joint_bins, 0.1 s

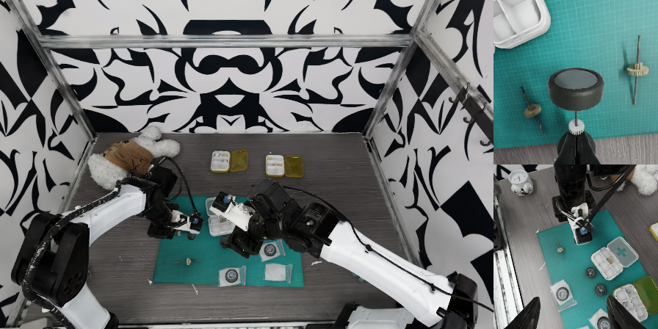R joints 50 72 67 -42 -12 -13, 201 -13 243, 28 64 -72, 92 -39 0, 62. L joints -19 98 65 -50 9 81, 286 168 60, 1 -18 -98, -98 18 -4, 1. Camera -109 -33 892, 62 -3 -79, -2 -100 2

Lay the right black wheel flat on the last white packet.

128 128 128 128 128 128 174 132 124 125 130 144 127 0
